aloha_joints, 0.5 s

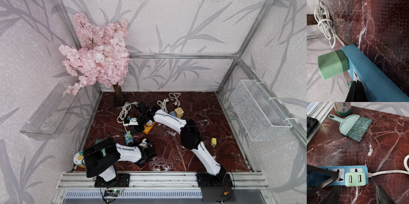R joints 51 141 128 -47 -39 -46, 283 213 107, -24 69 -68, 95 32 -2, 55. L joints -61 90 30 -35 -60 -3, 212 218 40, 73 45 -51, -46 -22 -86, 0. Camera -122 64 890, 64 0 -77, 0 -100 0
[-1.069, 1.568, 0.515, -0.607, -1.043, -0.057, 0.00, 0.889, 2.467, 2.228, -0.812, -0.673, -0.810, 0.59]

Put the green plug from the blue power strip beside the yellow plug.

[-1.062, 1.582, 0.485, -0.568, -0.906, -0.055, 0.00, 0.916, 2.482, 2.181, -0.689, -0.648, -0.759, 0.60]
